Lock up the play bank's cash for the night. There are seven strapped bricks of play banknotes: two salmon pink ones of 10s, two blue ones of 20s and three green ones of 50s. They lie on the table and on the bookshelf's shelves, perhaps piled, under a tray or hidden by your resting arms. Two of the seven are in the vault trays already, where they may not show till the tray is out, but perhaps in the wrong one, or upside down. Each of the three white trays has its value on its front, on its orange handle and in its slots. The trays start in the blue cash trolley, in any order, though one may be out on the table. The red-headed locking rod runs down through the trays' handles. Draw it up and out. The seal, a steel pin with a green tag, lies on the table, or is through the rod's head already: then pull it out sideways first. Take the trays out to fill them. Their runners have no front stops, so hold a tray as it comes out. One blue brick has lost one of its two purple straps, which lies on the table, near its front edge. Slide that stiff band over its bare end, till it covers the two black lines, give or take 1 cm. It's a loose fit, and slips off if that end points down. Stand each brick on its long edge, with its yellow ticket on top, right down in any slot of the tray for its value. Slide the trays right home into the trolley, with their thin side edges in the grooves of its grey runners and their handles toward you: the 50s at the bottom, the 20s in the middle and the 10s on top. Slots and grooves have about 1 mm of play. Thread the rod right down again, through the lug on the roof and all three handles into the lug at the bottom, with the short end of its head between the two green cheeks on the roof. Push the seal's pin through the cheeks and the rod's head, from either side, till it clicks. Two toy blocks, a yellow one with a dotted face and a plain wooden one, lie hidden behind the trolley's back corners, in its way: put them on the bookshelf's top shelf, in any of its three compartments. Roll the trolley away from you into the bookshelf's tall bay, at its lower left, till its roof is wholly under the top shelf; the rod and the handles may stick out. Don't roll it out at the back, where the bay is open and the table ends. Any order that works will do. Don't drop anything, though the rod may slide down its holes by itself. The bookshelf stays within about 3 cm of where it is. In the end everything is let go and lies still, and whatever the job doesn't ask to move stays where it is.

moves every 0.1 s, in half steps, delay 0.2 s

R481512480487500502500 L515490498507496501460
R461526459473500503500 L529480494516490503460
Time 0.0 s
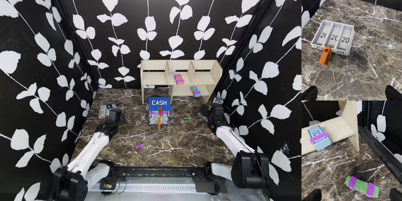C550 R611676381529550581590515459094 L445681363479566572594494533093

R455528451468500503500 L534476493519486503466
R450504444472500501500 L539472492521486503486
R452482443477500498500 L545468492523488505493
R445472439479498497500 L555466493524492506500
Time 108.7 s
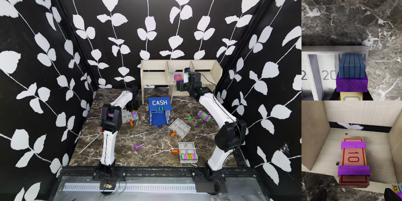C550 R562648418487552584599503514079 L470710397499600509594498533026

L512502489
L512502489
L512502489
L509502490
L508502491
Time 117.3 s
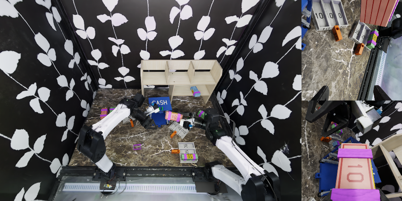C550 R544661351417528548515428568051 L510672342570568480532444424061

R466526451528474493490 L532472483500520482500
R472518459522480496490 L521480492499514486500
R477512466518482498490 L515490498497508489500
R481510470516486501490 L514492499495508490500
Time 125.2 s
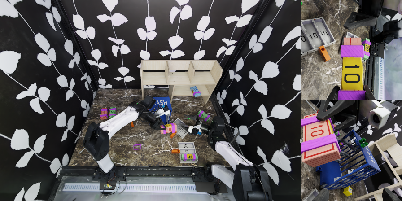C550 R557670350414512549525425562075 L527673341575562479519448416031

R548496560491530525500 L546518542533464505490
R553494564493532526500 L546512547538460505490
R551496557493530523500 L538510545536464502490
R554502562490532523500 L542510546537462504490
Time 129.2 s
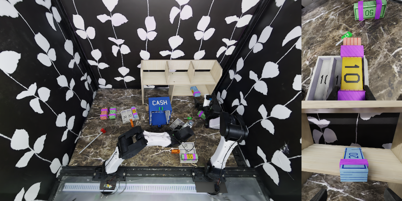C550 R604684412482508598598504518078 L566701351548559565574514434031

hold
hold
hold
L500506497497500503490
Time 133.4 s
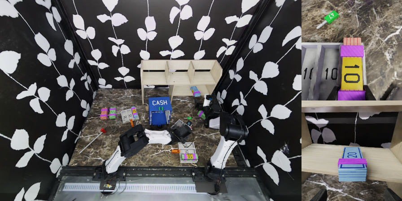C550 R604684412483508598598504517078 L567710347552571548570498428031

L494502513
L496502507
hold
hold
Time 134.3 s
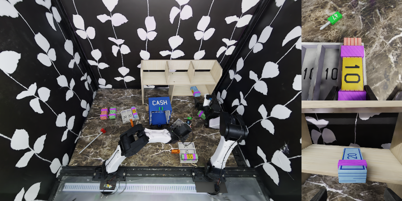C550 R604684413482507598598504517078 L566710350551571549571498430042

R494520543494502500500 L492486490499502501500
R497518533 L485478487499500504500
R501518517 L485476487
R503516508 L491462486
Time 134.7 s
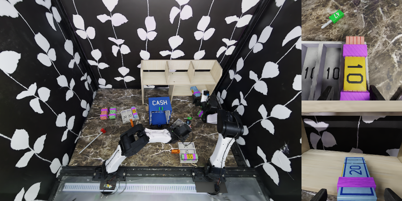C550 R602683422481506598598503519078 L565711350549572549572499430049

R503516503 L495450488
R504516501 L496444486503502494500
R504514501 L501438490502502491500
R503514503 L504434490504502490500
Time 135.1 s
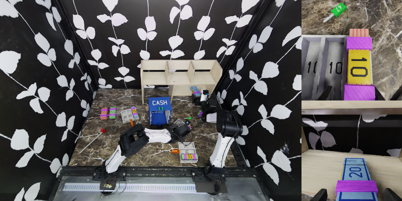C550 R601683423481507598598503518078 L563712349546574548572500431049

R503512503 L504436490504502490500
R501510501 L505438488504502490500
R501504501 L505440491504502490500
L505444491504502490500
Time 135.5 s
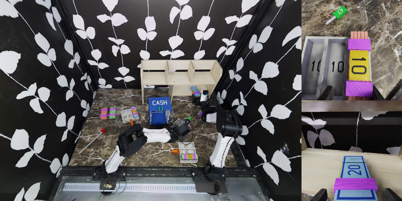C550 R602684423482508598598504517078 L563709349546574549572500431049

L507448493504502490500
L507450493504502490500
L507452493504502490500
L507452493504502490500
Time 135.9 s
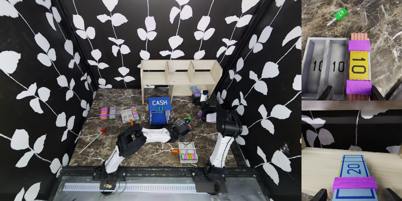C550 R602685423483509598598504517078 L562708349546574549572500431049

L507458493502502491500
L504476493
L501498496
L500510497
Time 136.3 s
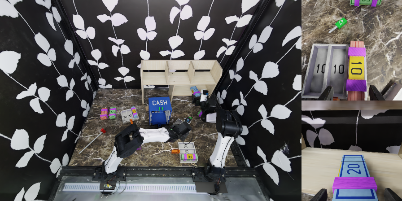C550 R602685423483509598598504517078 L563702349549571550572498431049

L500512497
L499512499
L499510499
L499510499
L499510499
L499510499
L499510499
L500510497
R500500500501498499460 L499510499
R500500500500498500460 L499508499
R500500500500500500475 L499508499
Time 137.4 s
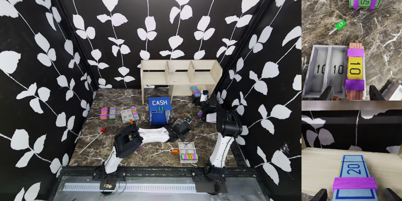C550 R602685423483509598598504517069 L563700348550571550572498431049

R501500499500500500485 L499508499
R501500499500500500485 L499508499
R501500499500500500485 L499508499
L499508499
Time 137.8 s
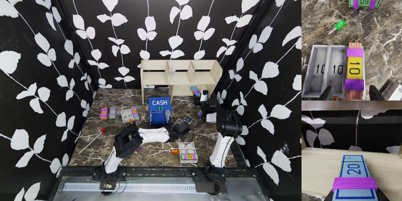C550 R602685423483509598598504517051 L563700348551571550572498430049

L500508500
L500506500
hold
hold
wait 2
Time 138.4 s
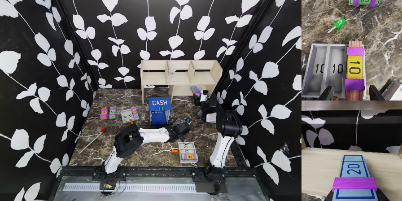C550 R602685423483509598598504517051 L563701348550571549572498430049

R499494499497500500490 L491488498495496493507
R499486499494500500490 L486478495491492486507
R498466493497500500490 L477468493489488482500
R501446487500500500490 L478444494492488476500
R499444459506498500490 L480418498494486471500
R498442434510498498490 L483410501493484466500
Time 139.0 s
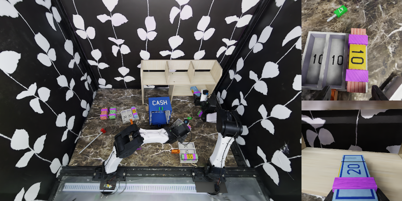C550 R602685423483510598598504517051 L561706346548574547573495432056

R494454411508498500490 L472406501488480462500
R497458408509498502490 L459406501484476458500
R500454438513500501490 L468422503487480467500
R478442450512496511490 L468418503488480465500
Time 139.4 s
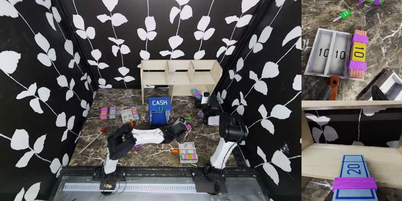C550 R601683413482514597598506518051 L555699344552572545577483439056

R457432455512492522490 L465418500488478465500
R447428452510490528490 L456424498487480467500
R433422458510488531490 L455416499487478467500
R427424464510488531490 L453416498487478467500
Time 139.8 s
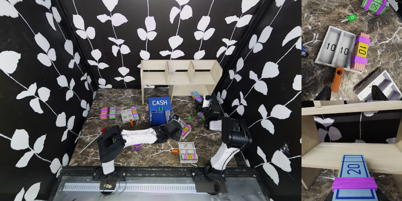C550 R598681405480513597598511518051 L548691343556569545580469449056

R425432467506488532490 L450424495486478468500
R426436466504488531490 L446430494484478470500
R430436467504490531490 L446434494483478471500
R433434467504492531490 L446434494483480471500
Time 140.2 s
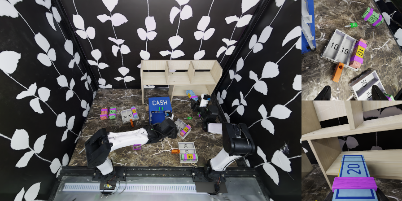C550 R586672400470507595593524527051 L541682342561564547579454460056

R455448475505496524490 L460448496488484478500
R458448475505496524490 L459448495489484479500
R453444474504496525490 L457450494488484478500
R442434469507494528490 L447444493486482477500
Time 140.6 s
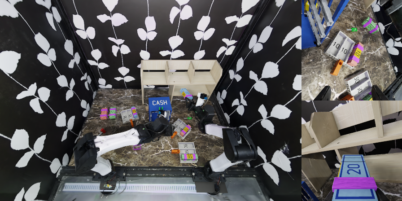C550 R575665397463502593587535534051 L534675342563561548577442472056

R453436471508494524490 L456448495490484478500
R455438473509494519490 L457446496490484478500
R452440473511492518490 L454452494488484478500
R440432470512488516490 L449450494486482477500
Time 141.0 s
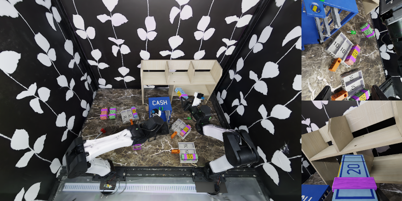C550 R565661394457498590581543539051 L528669340565558549573434482056

R448432472513488515490 L456452492489484479500
R472436480513496512490 L453442492487482475500
R494440489513502509490 L444434493484480470500
R503444494513504509490 L450442495486482474500
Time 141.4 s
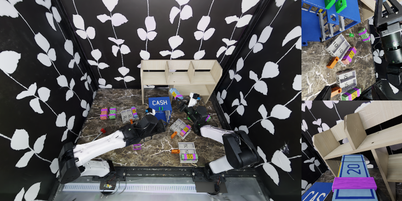C550 R555659390451496587575548545051 L522663339566555551567426492056

R504444496512504508490 L456428506488484468500
R504446496513504506490 L467420516490484467500
R503446494513502506490 L477428517493488472500
R503448494513502506490 L495420533499492472500
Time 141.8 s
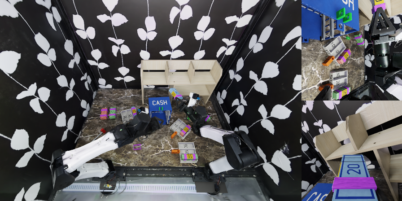C550 R555658390451495587575549545051 L515656340567551554558419504056

R503454494512502505490 L510418549502494474500
R503470497507502504490 L514424559505494477500
R501488499 L529440567506498481500
L537450569508500485500
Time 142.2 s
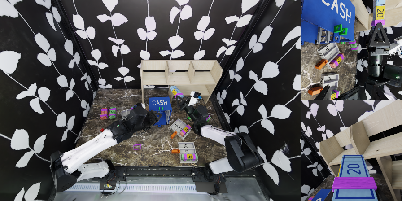C550 R555652389452490587574548546051 L514650346568547556550414511056

L544452577511500488500
L534450555512502489500
L533452556512502489500
L533452562514502491500
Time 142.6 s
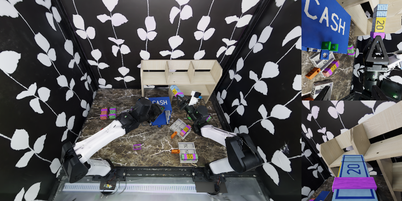C550 R555651389453489587574548546051 L519650356568547556548414515056

L542454579512502492500
L545460584512502495500
L545460581512502495500
L542458576514502494500
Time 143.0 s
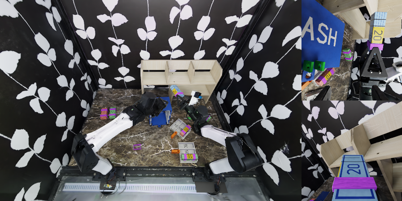C550 R555651389453489587574548546051 L526650368568547556548413516056

L528458555512502492500
L522458547511502494500
L519456544511502494500
L519454544512500495500
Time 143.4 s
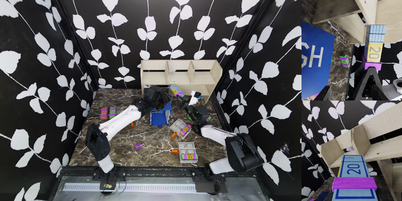C550 R555651389453488587574548547051 L533650378568547556547413516056

L515464537511500497500
L510472531510500498500
L506474527510500498500
L504472525510500498500
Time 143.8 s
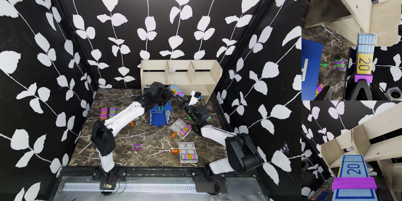C550 R555651389453488587574548547051 L537648384568545557546412514056

L503470524508500497500
L503468524508500497500
L503470524508500497500
L501472520507502498500
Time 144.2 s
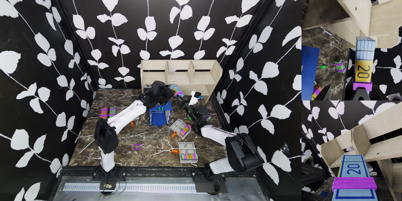C550 R555651389453488587574548547051 L538648387568545558546412514056

L498474514507502498500
L496474510507502498500
L496472507508502500500
L496472507510502498500
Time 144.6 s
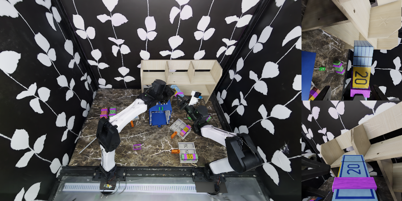C550 R555651389453488587574548547051 L539648389568545558545412515056

L496472507510502498500
L497476506508500497500
L499478504506500497500
L500480503506500497500
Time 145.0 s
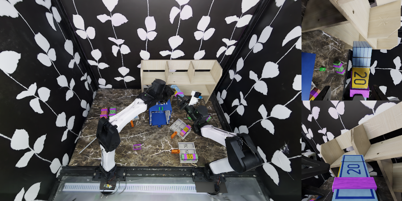C550 R555651389453488587574548547051 L539647389568545558546412513056

L499484501
L500492500
hold
hold
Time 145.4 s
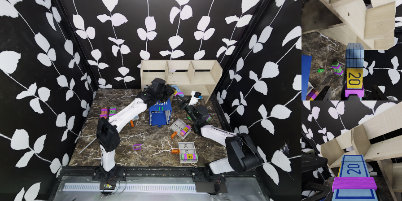C550 R555651389453488587574548547051 L539645390569543559545412511056

hold
L510502507
L519506515
L527510521
L525518517
L522526512
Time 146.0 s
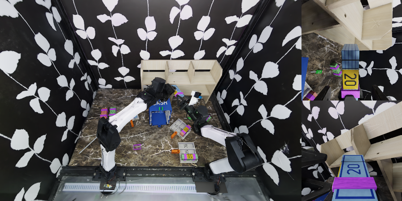C550 R555651389453489587574548546051 L539644391569541559545411510056

L520526510
L520520510
L520518510
L520520510
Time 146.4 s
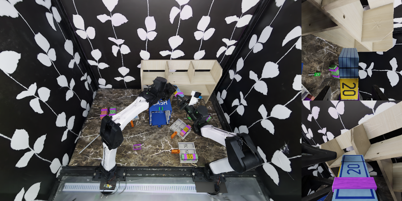C550 R555651389453489587574548546051 L542645394569541559544411510056

L520522510
L519522509
L514522505
L511518502
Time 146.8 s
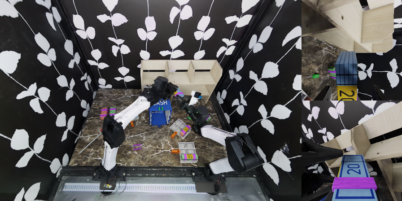C550 R555651389453489587574548546051 L543645395569541560544411510056

L510516501
L510516501
L510516501
L508514500
L506510500
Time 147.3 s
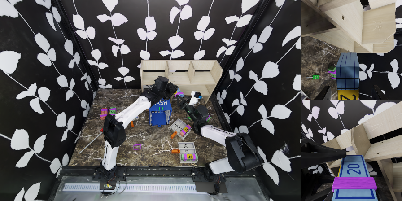C550 R555651389453489587574548546051 L544646396569541559544411510056

L501504499
hold
hold
L497500500500500500460
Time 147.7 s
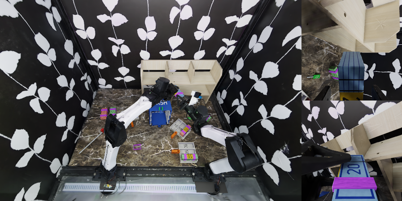C550 R555651389453489587574548546051 L545648396569542559545411511056

L499500499500500500460
L499500499500500500473
L499500499500500500485
L500500500500500500485
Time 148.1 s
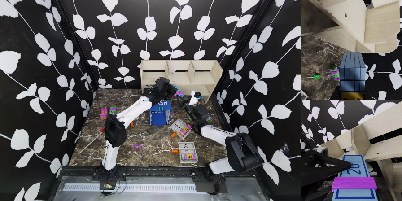C550 R555651389453489587574548546051 L545648396569542559545411511026

L500500500500500500485
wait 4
R500500500500500500524
R500500500500500500524
R500500500500500500518
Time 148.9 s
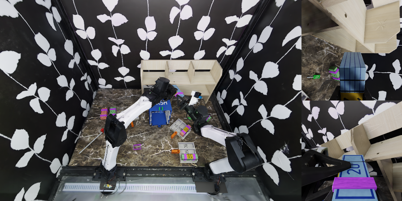C550 R555651389453488587574548546054 L545648396569542559545411511026

hold
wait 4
R511508473499498499500
R523514445499496499500
R521508447
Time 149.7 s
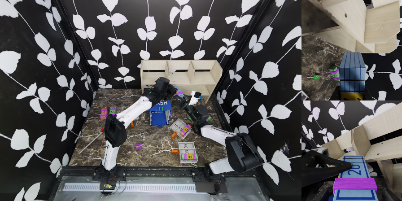C550 R555651389453488587574548547074 L545648396569542559545411511026

R510504441502490491500
R498518442500486482500
R496532448496486480500
R476540449496482472481
